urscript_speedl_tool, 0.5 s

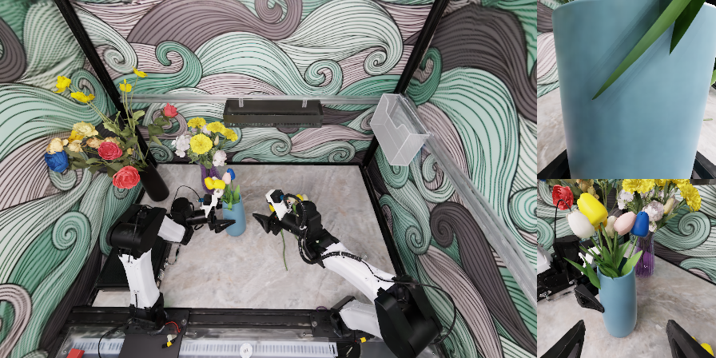R -20 647 429, -79 18 59, 60 5 80, 71. L -147 759 487, 98 2 20, 20 -2 -98, 87. Camera 886, 0 75 66, 100 0 0

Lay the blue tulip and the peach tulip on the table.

speedl(in_tool([0.012, -0.025, 0.003, 0.03, 0.09, -0.03]), a=5) # right
rq_move(61) # right
speedl(in_tool([0.000, 0.000, 0.000, 0.00, 0.00, 0.00]), a=5) # left
rq_move(65) # left
